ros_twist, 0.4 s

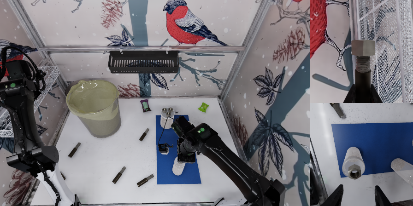R 222 -157 195, 15 10 -98, 99 -5 14, 49. L 421 565 392, 41 71 -57, -8 -60 -80, 21. Camera -83 -33 894, 67 0 -75, 0 -100 0

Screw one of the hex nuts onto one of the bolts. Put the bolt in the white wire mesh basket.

right_twist: {linear: {x: 0.000, y: 0.000, z: 0.000}, angular: {x: 0.00, y: 0.00, z: 0.00}}
right_gripper: {position: 0.051}
left_twist: {linear: {x: -0.001, y: 0.001, z: 0.000}, angular: {x: -0.01, y: -0.01, z: 0.00}}
left_gripper: {position: 0.000}
